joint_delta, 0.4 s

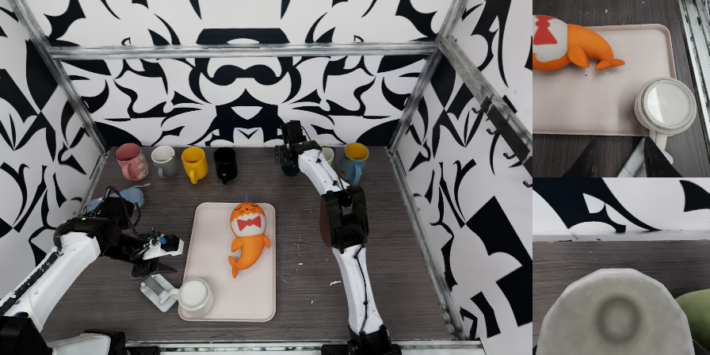R joints 16 143 129 -37 11 11, 622 -165 87, 65 -2 -76, 0 -100 2, 83. L joints -5 72 52 -60 41 83, 207 172 139, 4 -67 -74, -100 1 -6, 44. Camera -118 -64 897, 62 -1 -78, -1 -100 0

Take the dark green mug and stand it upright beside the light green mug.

R509440381615504501483 L516501483391441627501
